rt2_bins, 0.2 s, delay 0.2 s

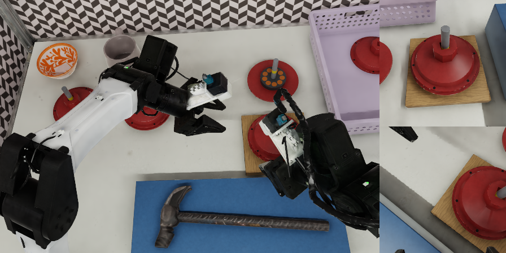R 290 -91 157, 51 43 -75, 65 -76 0, 60. L 389 22 139, 0 -80 -60, -100 -1 2, 51. Camera -3 -6 847, 46 11 -88, 6 -99 -10

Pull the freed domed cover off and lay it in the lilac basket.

0 135 120 128 129 128 118 92 128 128 128 128 128 128 117
